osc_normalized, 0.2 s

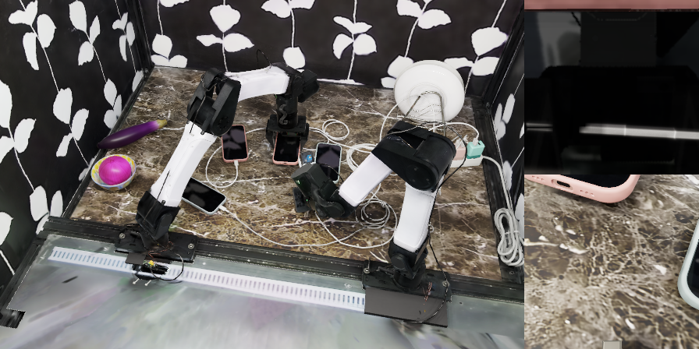R 225 -43 25, 72 32 -62, 41 -91 1, 10. L 376 28 41, 1 -4 -100, 4 -100 4, 75. Camera -642 -85 1025, 67 12 -74, 17 -98 -1

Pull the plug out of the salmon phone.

[-0.004, -0.004, -0.011, -0.007, 0.005, 0.004, 1.00, 0.000, 0.002, -0.006, 0.000, 0.000, 0.000, 0.25]
